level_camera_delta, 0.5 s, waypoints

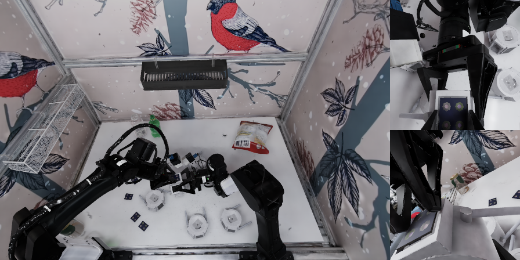R -95 750 354, -97 1 -26, -20 59 78, 78. L -107 693 353, 64 75 17, 26 -1 -97, 32. Camera 895, -2 76 65, 100 3 0

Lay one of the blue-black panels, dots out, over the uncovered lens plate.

R500500500500500500488 L501485502494495515499
